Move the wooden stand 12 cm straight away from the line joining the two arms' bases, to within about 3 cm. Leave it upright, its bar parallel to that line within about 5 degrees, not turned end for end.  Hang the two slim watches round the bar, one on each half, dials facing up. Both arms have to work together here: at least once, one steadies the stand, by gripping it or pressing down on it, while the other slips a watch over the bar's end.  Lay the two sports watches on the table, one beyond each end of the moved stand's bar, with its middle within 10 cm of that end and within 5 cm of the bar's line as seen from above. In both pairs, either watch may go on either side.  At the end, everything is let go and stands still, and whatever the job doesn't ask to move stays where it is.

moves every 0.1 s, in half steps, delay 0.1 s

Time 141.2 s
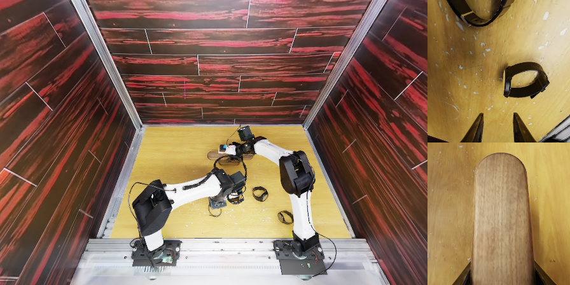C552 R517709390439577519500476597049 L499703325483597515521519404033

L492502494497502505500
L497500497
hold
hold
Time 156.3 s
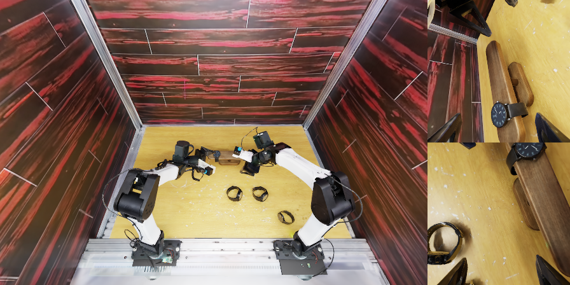C552 R539694362454586522538497592049 L502691374584541535482582446085

R562504441488540493483 L544498510469482510500
R564508435486540493492 L542502512467480510500
R564510435486538493500 L542508512467482510500
R565512430485540491500 L543518514464482511500
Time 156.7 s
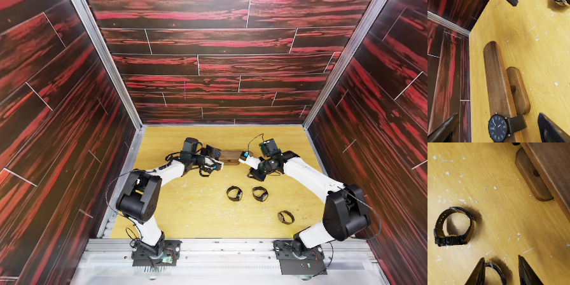C552 R546695353460589523552502585032 L509688375580549536484574435085

R565512430485542491500 L543530516460480512500
R563514431484540492500 L538536513460482512500
R565516428484540492500 L538536513460482512500
R566518426483540490500 L537534517460482512500
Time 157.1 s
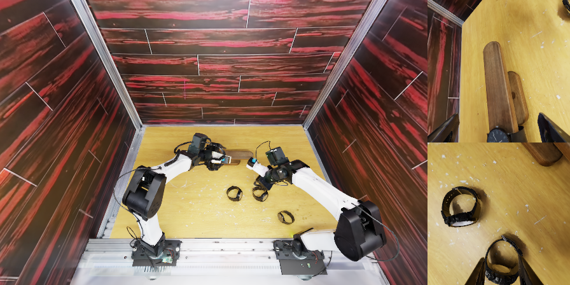C552 R553696343465591523566506575032 L515689378574558534488561422085

R564520426483538490500 L538530519462484512500
R566518424481538490500 L536530522462484512500
R567520423481540490500 L532532523460484514500
R564522424481538490500 L528534520462484514500
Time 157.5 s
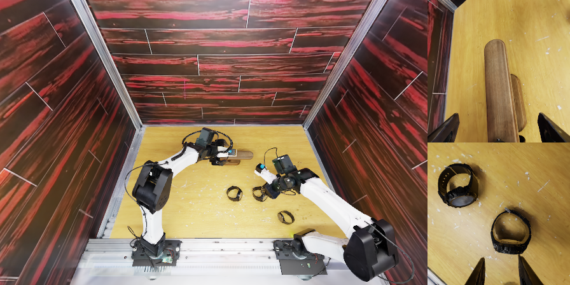C552 R561698333471593521577510563032 L520689383569565530493548412085

R565524420481538490500 L526536520460484514500
R563524420481538490500 L525538517458486515500
R561524423481536488500 L525538518460488514500
R547520441485526489500 L517538504467492510500
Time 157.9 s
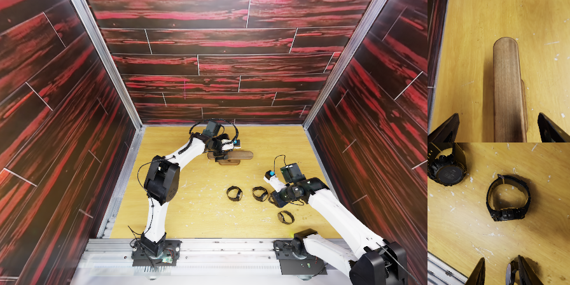C552 R569699322476595519587512549032 L523689390564572526499534406085

R541518449485522491500 L509538487478496510500
R540520453485522491500 L506534482484500508500
R538518453487520491500 L512526489491502504500
R534518456490518492500 L515522494495502503500
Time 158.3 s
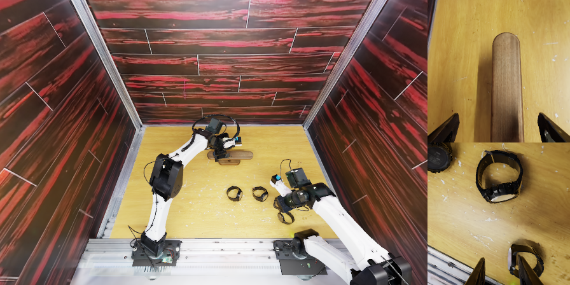C552 R573700318479596517591513540032 L523691389561576521502526403085

R529516460490516492500 L516522496
R528516464492514492500 L514520497
R525516467492512492500 L508512498
R527516468492512492500 L502502501
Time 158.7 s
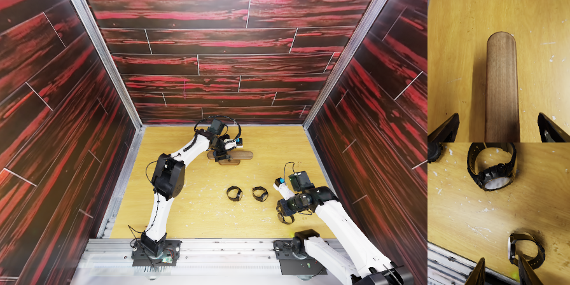C552 R575701314480597515593513535032 L524694388560578519500524403085

R525516469492512492500 L501496504
R524516471492510494500 L500496502
R519514477494508493500
R516512482494506493500
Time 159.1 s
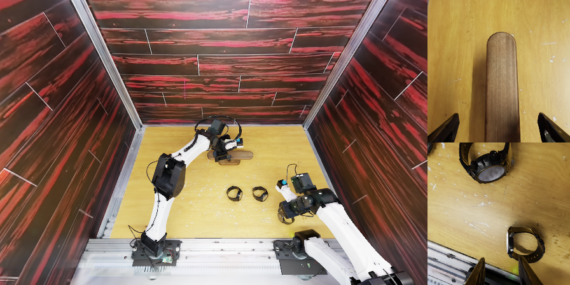C552 R577701312481597514594514531032 L525694388560577519500524403085

R512512483497504495500
R513512484497504495500
R513512484497504495500
R511510487497504495500
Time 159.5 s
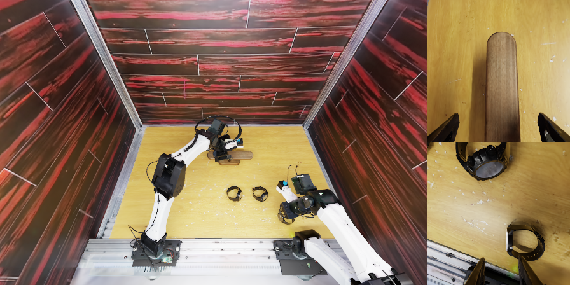C552 R578702311482597513594513531032 L525694388560577519500524403085

R508506492
R505504497
hold
hold
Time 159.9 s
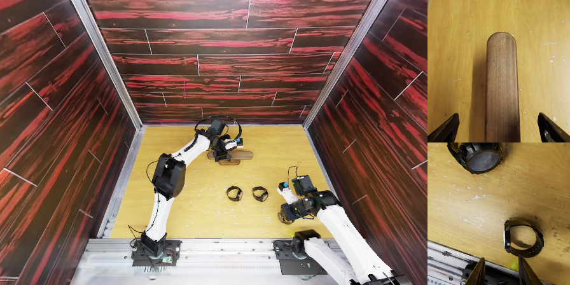C552 R579703310484598512595512529032 L525694388560577519500524403085

hold
hold
R506514499500498500500 L508516506
R514528499500496500500 L517534512
R510546500502492501500 L524558513
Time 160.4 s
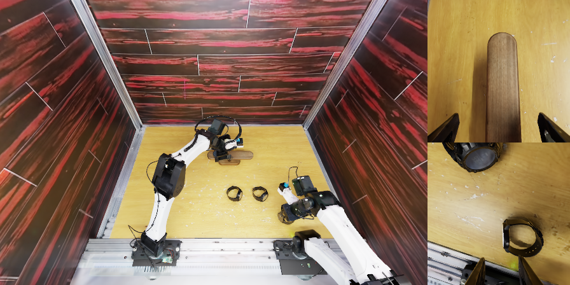C552 R580705309485598511596512527032 L525694389561577520500525403085

R500554506504488501500 L528578512
R490552511507486502500 L524574506
R486546518509490504500 L517568502
R487526522511492503500 L511544501
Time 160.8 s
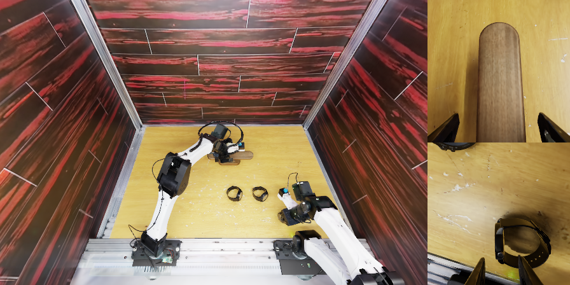C552 R581714307486599509595511528032 L528706390560578519499524403085

R488510519509492504500 L507524504
R488498519509494504500 L505510505
R491498515507494502500 L504508501
R490498511505494503468 L502510500
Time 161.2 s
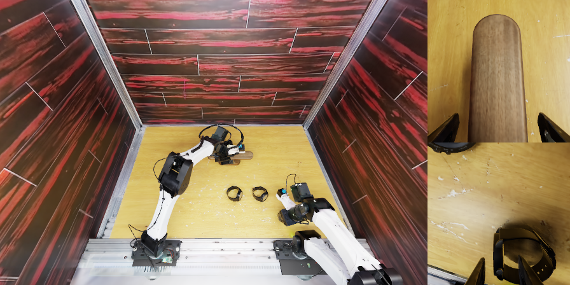C552 R581716308485598512595511530032 L529707390561577520500526403085

R492498508503494503468 L501512498
R493498506503496503488 L501512496
R495498503500496502492 L501512496
R495498503500496502492 L499508496
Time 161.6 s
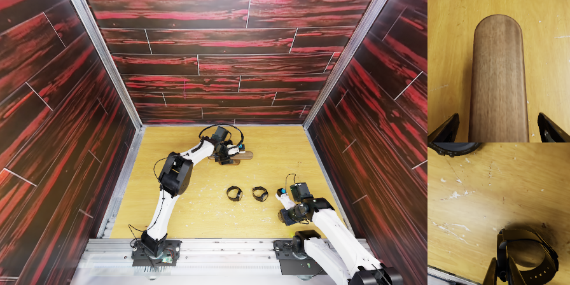C552 R580716309484598512594511531009 L529708390561577520500525403085

R496498501500498502492 L500504498
L500502500500500500460
L500500500500500500460
L500500500500500500470
